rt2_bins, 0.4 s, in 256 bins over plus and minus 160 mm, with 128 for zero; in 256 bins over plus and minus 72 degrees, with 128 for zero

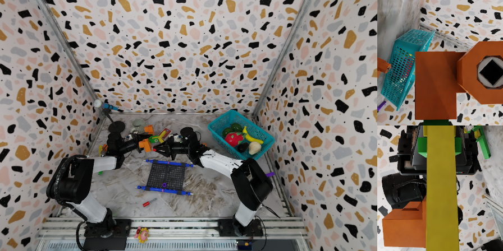R 296 91 231, 10 97 -22, -40 -16 -90, 14. L 404 146 175, 57 -81 -13, 40 14 90, 16. Camera -114 -55 889, 64 -1 -76, 0 -100 1

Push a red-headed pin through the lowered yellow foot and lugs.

0 127 129 128 128 128 128 255 128 128 127 128 128 128 255
